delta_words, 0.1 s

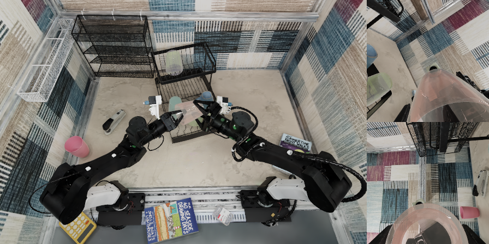R 37 644 442, -82 -6 57, -9 100 -3, 71. L -17 655 432, 82 -5 57, 27 -85 -45, 36. Camera 920, -1 86 51, 100 2 0

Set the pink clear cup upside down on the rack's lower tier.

R right 6 up 5 away 1 tipaway 1 tipleft 1 close 41 L left 12 down 8 near 4 tipnear 2 tipleft 1 open 1
